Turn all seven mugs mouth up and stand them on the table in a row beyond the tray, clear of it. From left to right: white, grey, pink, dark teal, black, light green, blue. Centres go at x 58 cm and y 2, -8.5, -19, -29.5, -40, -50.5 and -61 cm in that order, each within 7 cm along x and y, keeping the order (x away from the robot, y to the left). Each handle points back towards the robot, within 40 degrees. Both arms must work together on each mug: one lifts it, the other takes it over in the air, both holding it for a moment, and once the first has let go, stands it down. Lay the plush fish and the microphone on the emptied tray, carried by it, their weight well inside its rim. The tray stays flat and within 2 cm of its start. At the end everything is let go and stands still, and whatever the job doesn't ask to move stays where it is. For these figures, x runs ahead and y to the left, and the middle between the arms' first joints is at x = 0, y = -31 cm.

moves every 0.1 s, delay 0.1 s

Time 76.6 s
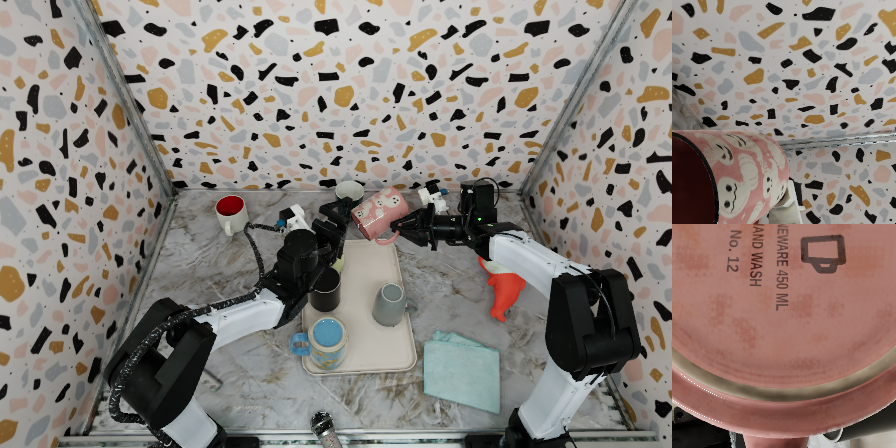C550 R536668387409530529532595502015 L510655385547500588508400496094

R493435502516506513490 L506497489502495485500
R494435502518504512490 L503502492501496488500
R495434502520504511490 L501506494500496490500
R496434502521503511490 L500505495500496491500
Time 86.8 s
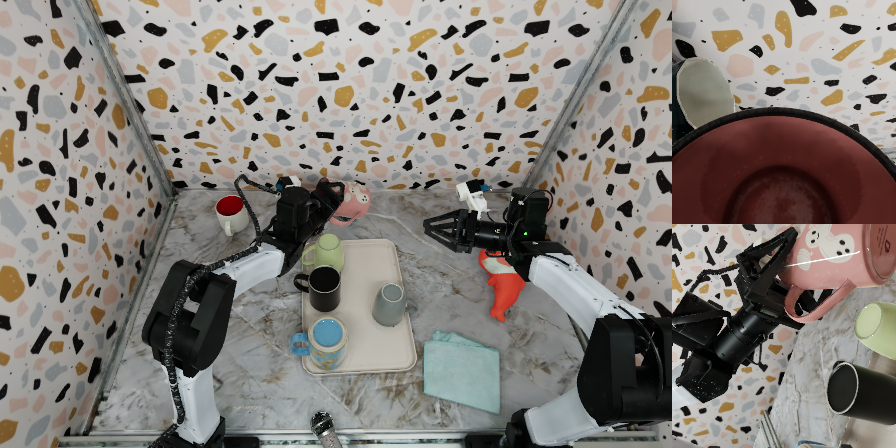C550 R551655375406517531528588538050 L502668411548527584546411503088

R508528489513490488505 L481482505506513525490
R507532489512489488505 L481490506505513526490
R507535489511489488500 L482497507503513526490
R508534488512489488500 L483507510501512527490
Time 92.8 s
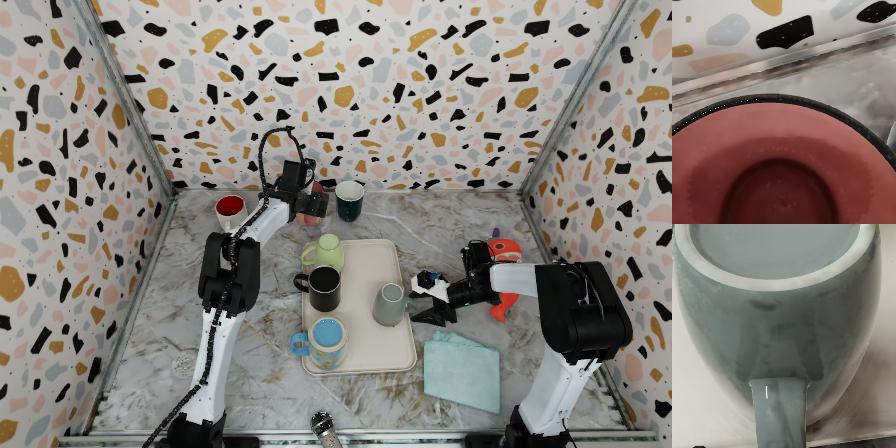C550 R551713359419558503505501600062 L485703440521569569596501471094

R496500501 L499506496
R496500500 L499506496497500500500
R496500501 L499507496497500500500
R496500501502499500460 L499506496497500500500
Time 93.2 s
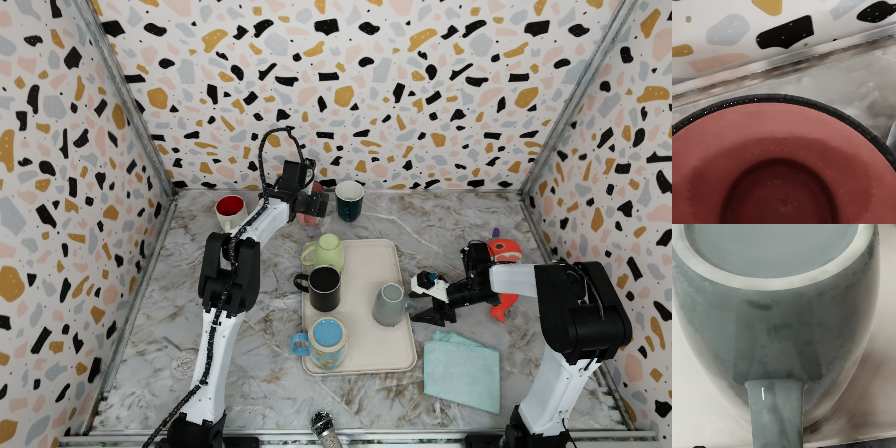C550 R551714359419558504505500600062 L484703440521569569596501471094

R497499501501499500460 L499506496
R499499500501499500460 L499506496
R500500500500500500478 L499506496
R501500500500500500488 L499506496
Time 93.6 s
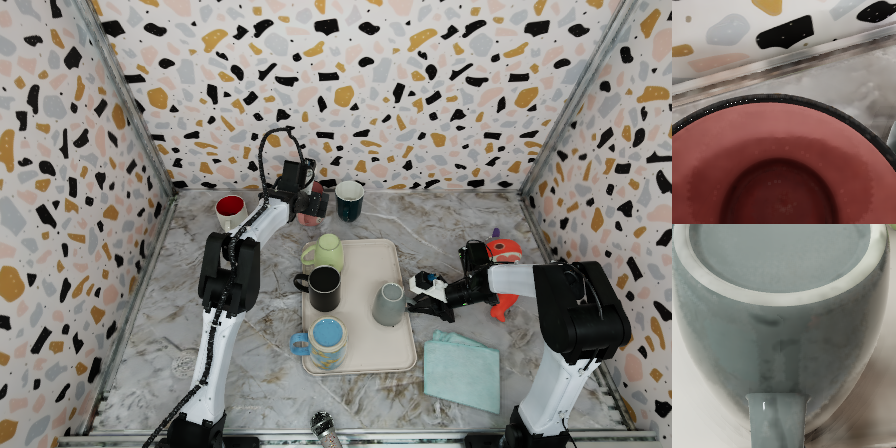C550 R550714359419558504504499600013 L484703440521569569596501471094

R501500500500500500488 L499506497
R500500500500500500488 L499506496
L499506496
L499506496
L499506496
L499506496
L499506496
L499506497
L499506497
L499506497
R500488500 L497498490497500501500
R500476500 L495490484497500501500
R500461500 L494484480497500500500
R500447501 L494466484
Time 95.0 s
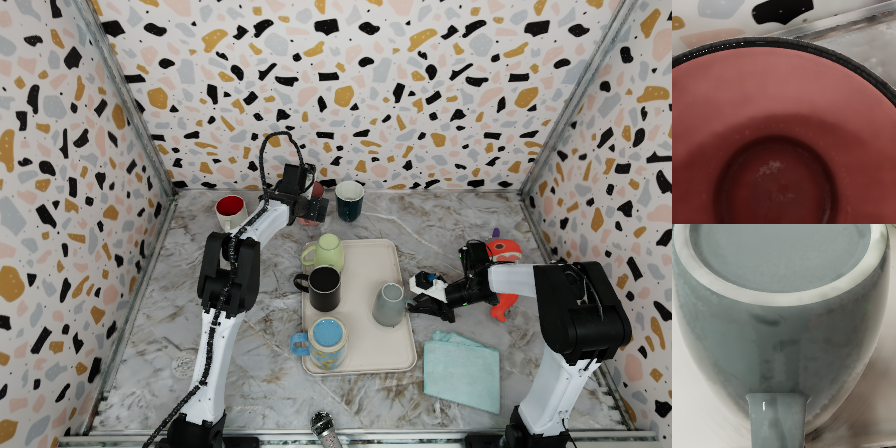C550 R551713358420560502504502600013 L483710434519576562596500471094

R498438505504499503490 L496445492507500498500
R494432507503501505490 L496428493511498493500
R490432506500502507490 L496424490512497489500
R486436505495504509490 L496428486512495484500
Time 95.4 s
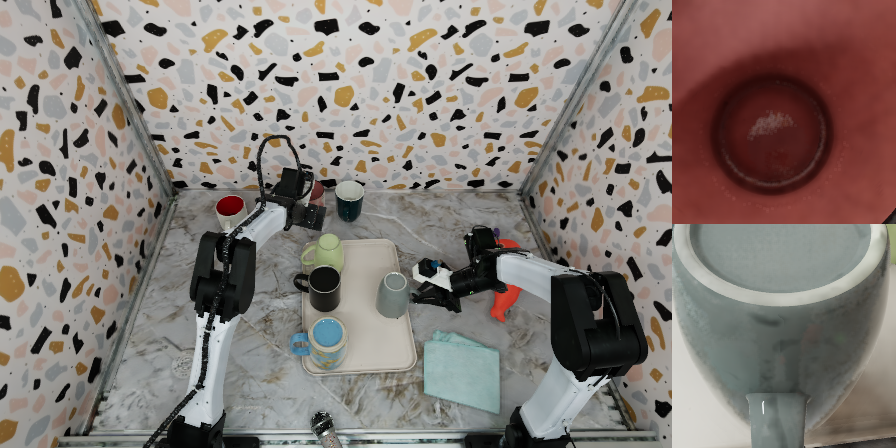C550 R551699360421561503506502600013 L482705427519578560596499471094

R482438506493506511490 L496432487513493479500
R477442507490508513490 L498434487513492474500
R474443508489509515490 L498434489514491471500
R472443510489510518490 L498431490516490469500
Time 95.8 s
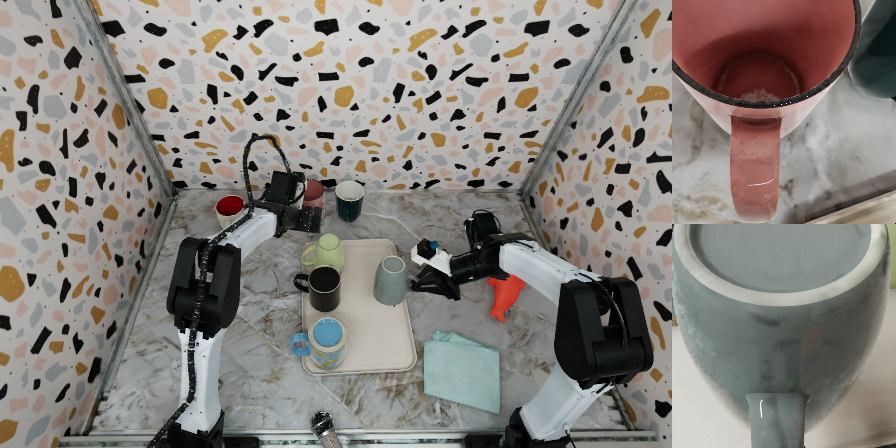C550 R547690362420560503515515598013 L481697416526574562596484479094

R471442513489511520490 L498430490517489467500
R469442516489512521490 L500429489517489467500
R468441519490512521490 L501428489517490466500
R467441521491512522490 L502429489517490466500
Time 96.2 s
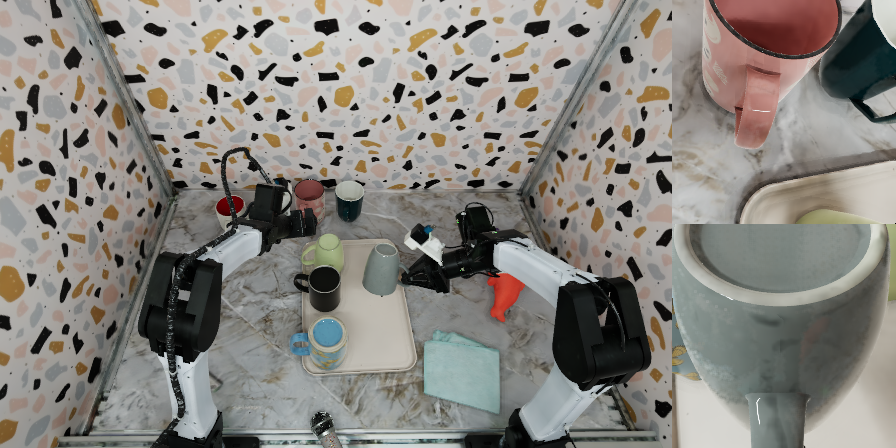C550 R541686364416554505528536589013 L480690407535564569591460490094

R468441522491512523490 L501431487517490466500
R469442523491512523490 L501432486517490467500
R470445522491512523490 L501433486517490467500
R470449520490511523490 L503433486517490467500
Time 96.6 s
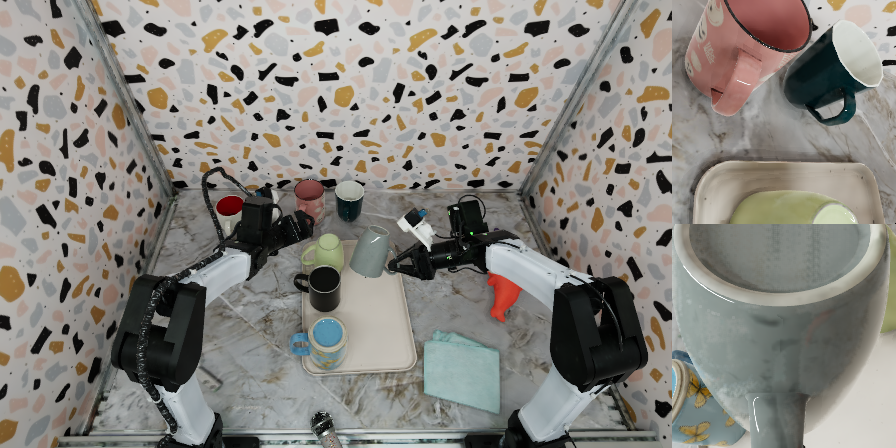C550 R533679370411544511537555575013 L479684398541551576579438499094

R471452519490511523490 L504434486518490467500
R471453520491511522490 L506436485517490467500
R471454522491511522490 L507437484517490467500
R472456523492512521490 L507438486517489467500
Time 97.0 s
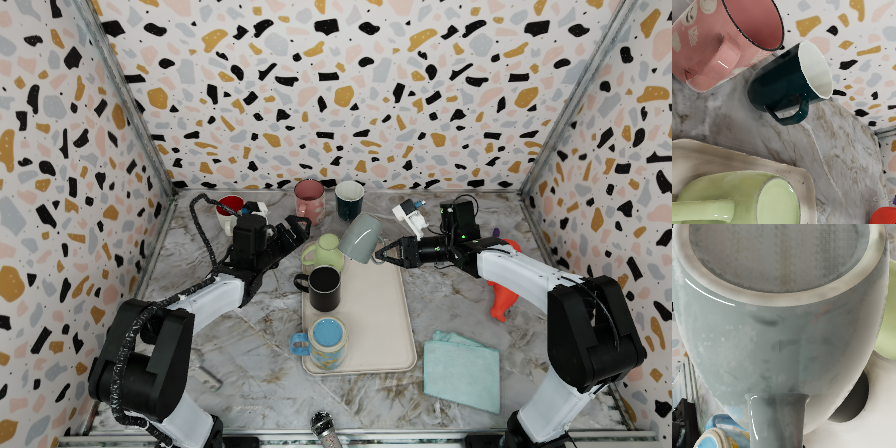C550 R525675374407534516537575554013 L481678390544537582559420504094

R473458524493513520490 L506440486517488466500
R475457525494514520490 L507444488517487466500
R476456526495515520490 L508446488517487466500
R477454526496515519490 L509448491517486466500
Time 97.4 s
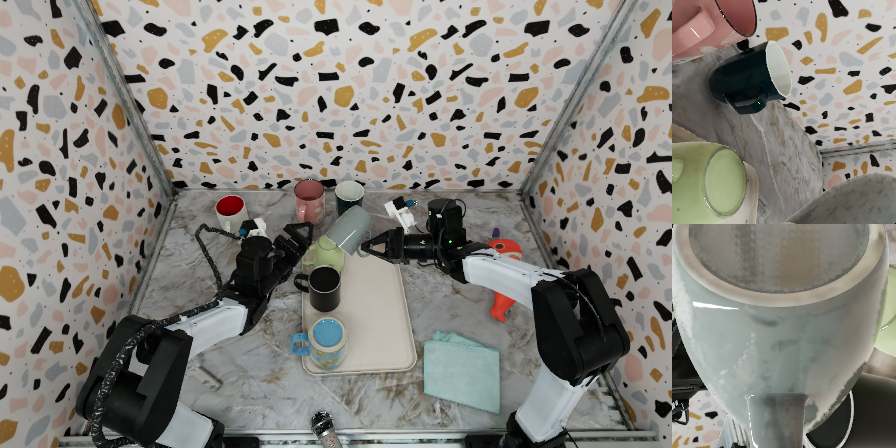C550 R517674378407528522534589531013 L486676383542523588537407507094

R479453525498515519490 L509449493517486466500
R485453521504511516490 L503451498516488472500
R487450520507511515490 L501458500514488474500
R489448520509510515490 L500464501513489477500
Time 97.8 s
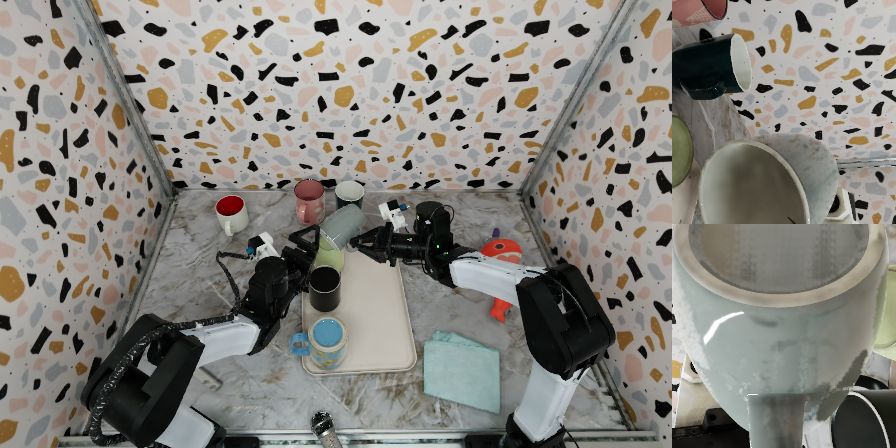C550 R513675381408526529530595510013 L491672380536509593516401503094

R488447519510509514490 L502468500512490478500
R489448517513507513490 L501470500511493481500
R490446517514506513490 L498469500511493482500
R490443517516506513490 L499469500511493483500
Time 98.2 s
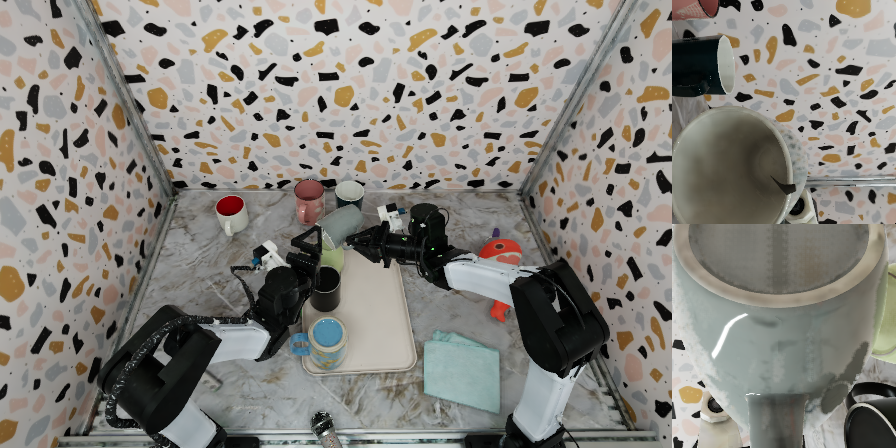C550 R510676383409526534527596498013 L493671379531503595503400502094

R490441517516506513490 L502471499510494483500
R489439517517506513490 L503474499509495484500
R489438517518505513490 L500473500509495485500
R491438516519504512490 L498473502509495487500
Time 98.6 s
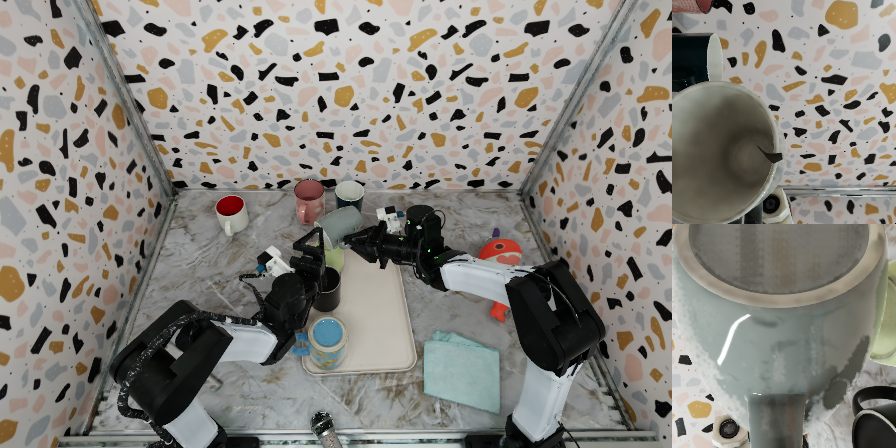C550 R509677384411526537524597492013 L496671378527498596495400500094

R494439515521503511490 L497473502509496489500
R495439514522503510490 L496473503509498491500
R495439513522502510490 L497473503508499492500
R494439513522502510490 L497474502508499493500
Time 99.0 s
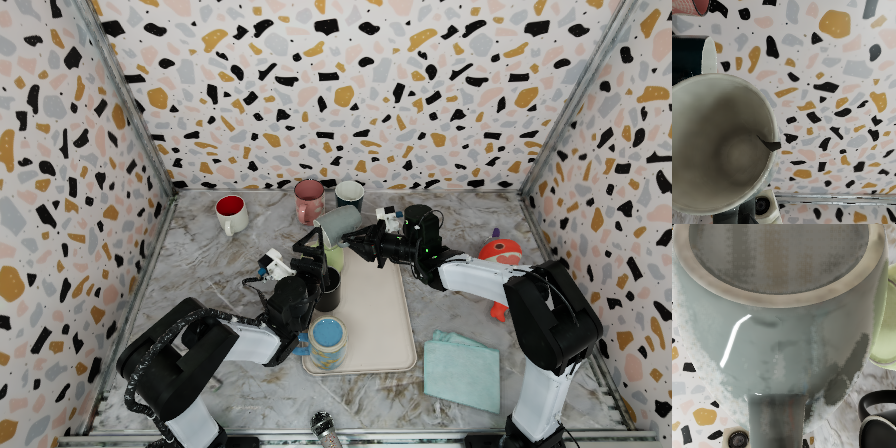C550 R508676385411525538524597491013 L496671378525496597492400498094

R495443511521501510490 L498475502508499493500
R497453506518501509490 L498477502507499494500
R499465502514500507490 L499481502506499495500
R500474500511500505490 L500486502504500497500
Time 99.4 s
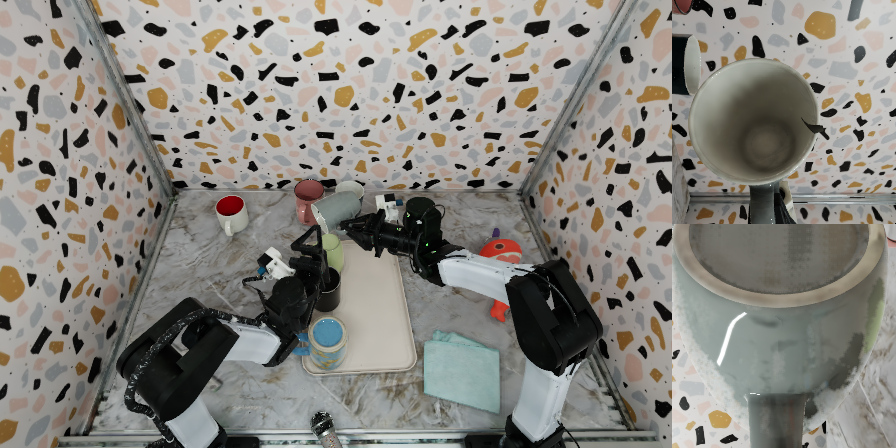C550 R507667388410516541518598501013 L495667378524491597488401494094

R500479499509500504490 L501489502503500498500
R500483499507500503490 L501494501
R500488499505500501490 L500497501
R501494499
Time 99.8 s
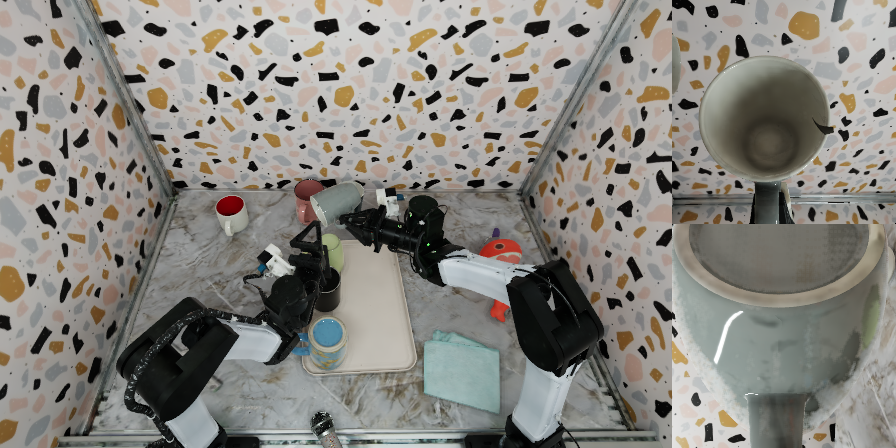C550 R507662388410510542515599508013 L495664378523488597486401491094

hold
R500503500
R500504500
R500504500
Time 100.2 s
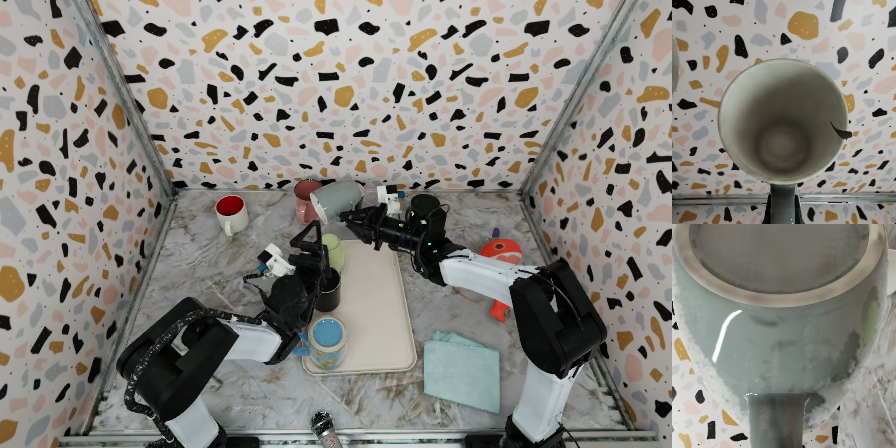C550 R507661388410509542515598510013 L495664378523488597486401491094

R500504500
R500504500
R500504500
R500504500
R500504500
R500504500
R500503500
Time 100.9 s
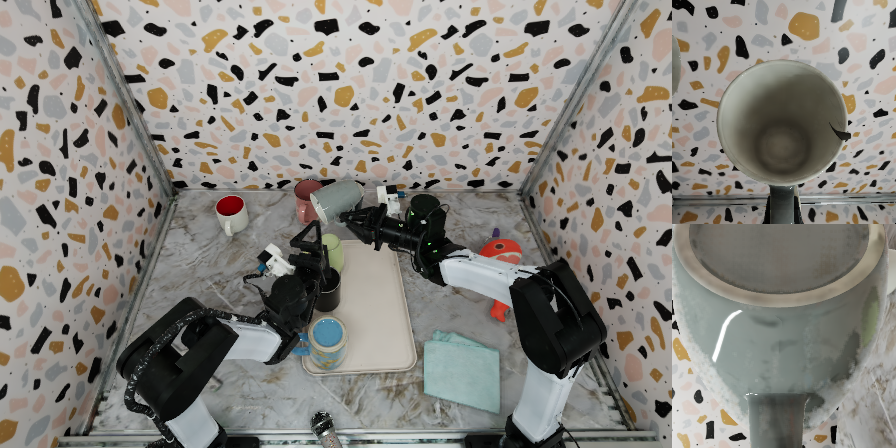C550 R507661388410510542515598510013 L495665378523488597486401492094

hold
hold
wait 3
L504499511501500499500
L508498521502500498500
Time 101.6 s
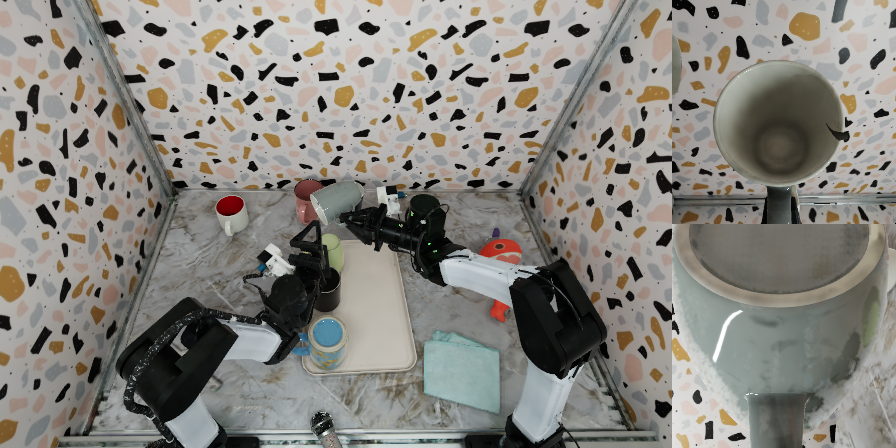C550 R507661388410510542515598509013 L495664379523488597486401491094

L511498531
L512504533
L512506531
L511508527498502501500
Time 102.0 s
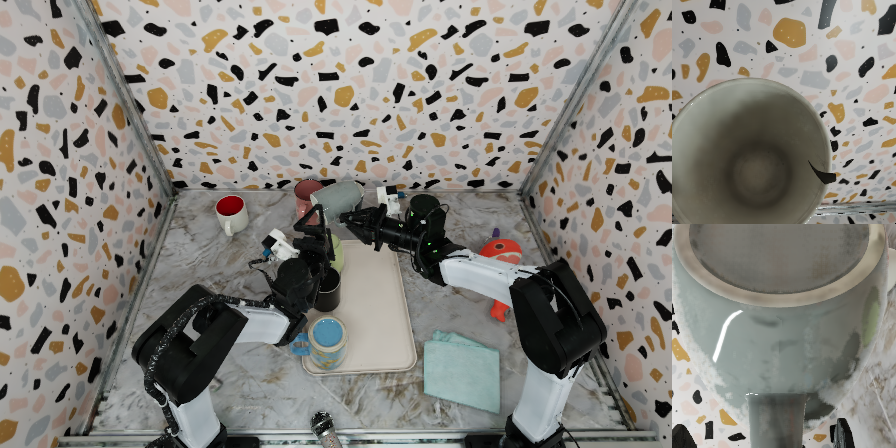C550 R507661388411510544516598509013 L497660389521484596484402487094

L511510523497502501500
R498501496499497501490 L507508516
R498501497 L506507513
R499502497 L505507512
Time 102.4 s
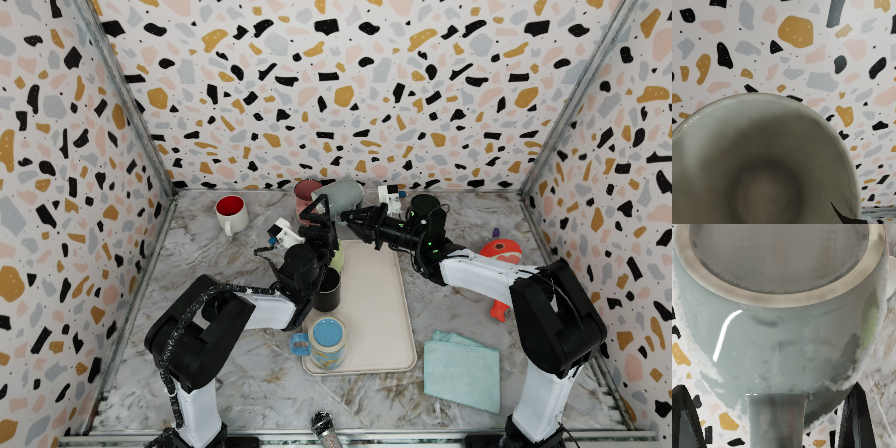C550 R507661388410510543515598510013 L499660394522486597485402489095

R499502499 L505507513
R500503500 L505507512
R500503501 L506507511
R501503501 L506508511
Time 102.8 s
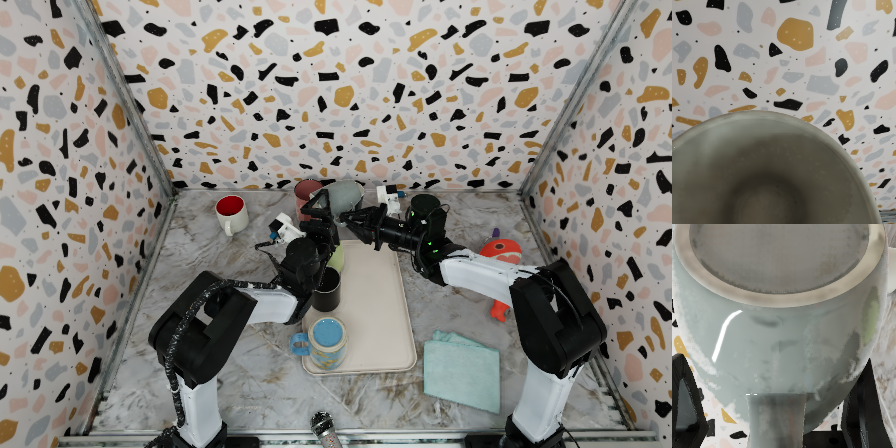C550 R507661388410509542515598510013 L500660398521486597485402489095

R501503501 L506508511
R501503501 L505508508
R501503501 L505509505
R501503501 L504509503
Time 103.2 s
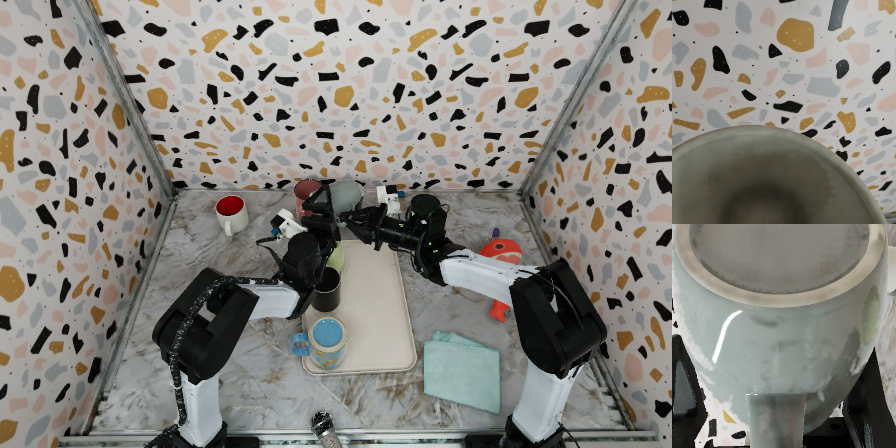C550 R507661388410509542514598510013 L500659400521486597485402489095

R501503501 L504510503
R501503501 L504509503
R501503501 L504509503
R501503501 L504509502
R501503501 L502506500
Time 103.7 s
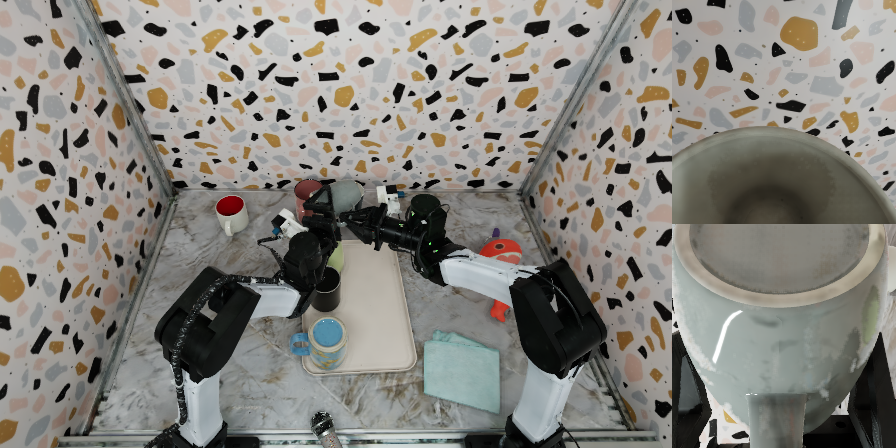C550 R507661388410509542514599510013 L501661400522487597485402490095

R500503501 L501502499
R500503501
R500503501 L500498499501501500460
R500502501 L500499499501500500460
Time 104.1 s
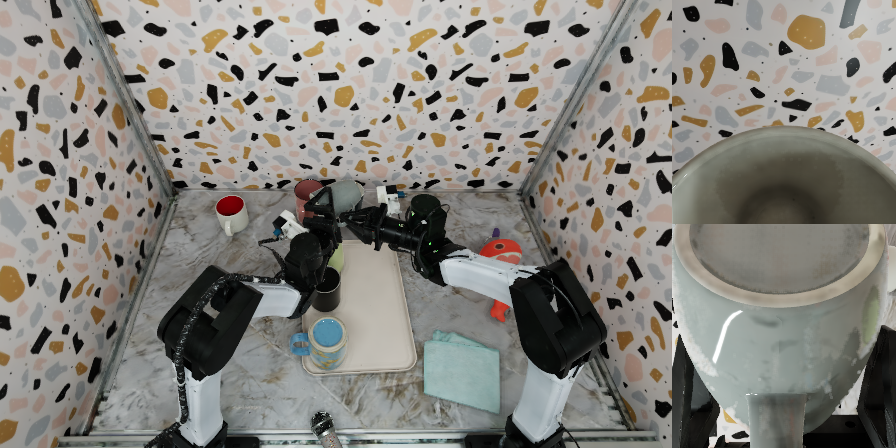C550 R507661388410509542514599509013 L501661401523487596484402490080

L500501499500500500460
L500501499500500500460
L500501499500500500460
hold
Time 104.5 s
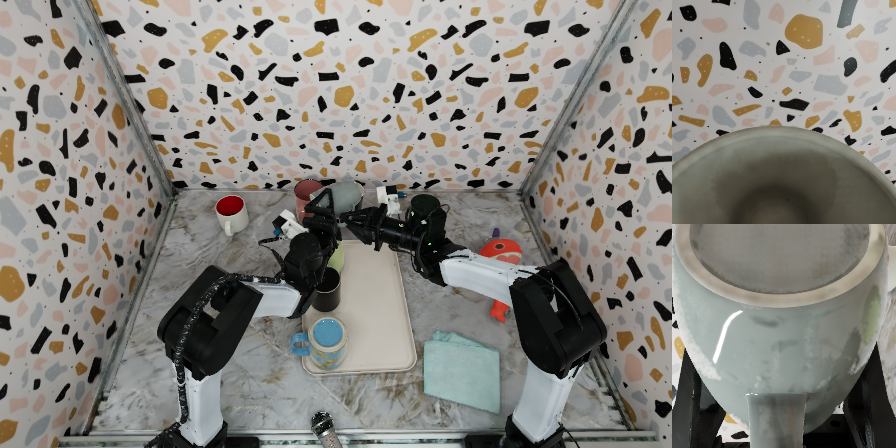C550 R507661388410509542514599509013 L501661401523487596484402490080

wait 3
R500501500500500499536
R500501500500500499536
R500502500500500499526
R500504500 L499494499
R500504500 L499489499503500499490
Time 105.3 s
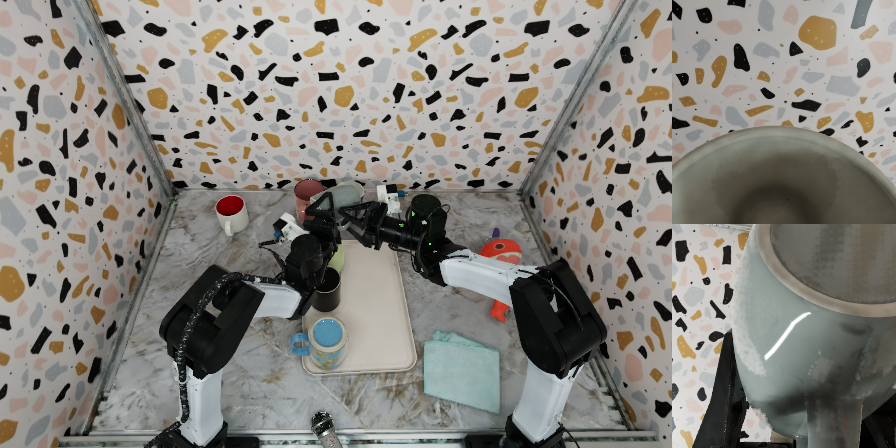C550 R507660388410508542514598511048 L501665401523490597486401493080

R500504500 L499489499503500499490
R508504496497500499500 L496489501503500499490
R516504493497500499500 L492489502503500499490
R526503487497500499500 L487490505502501502490
R534501482 L482491507501502506490
R535496481 L479492508500503512490
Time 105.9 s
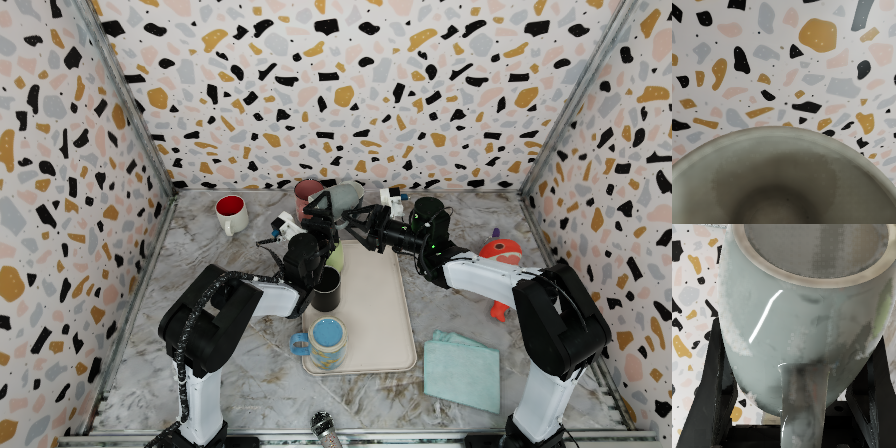C550 R512662386410510543515598509048 L498665402523490597487401493080

R531494481 L479492507498504517490
R525497482 L479491506497506521490
R521501483 L479492505496507524490
R515502487 L479495507495507526490
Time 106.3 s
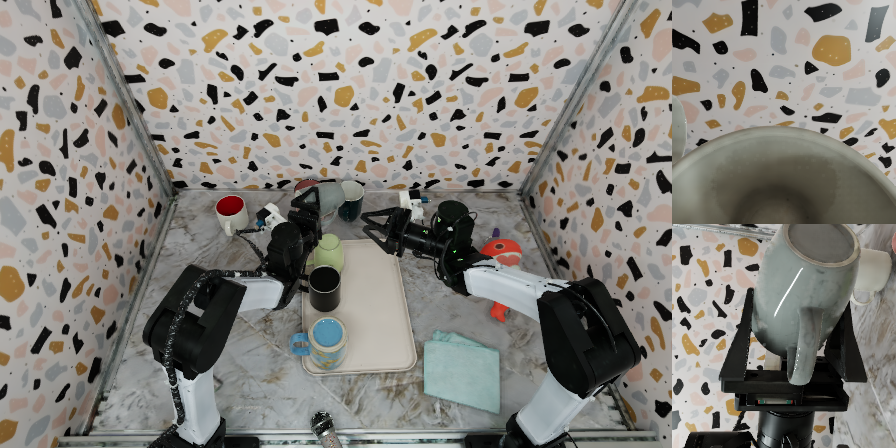C550 R520659383410509543515598510048 L491666405526498596502400497080

R508503490498498499500 L479496508494508528490
R504503492 L480495510494508528490
R504504493 L479491511495509528490
R504503493 L478489511496509528490
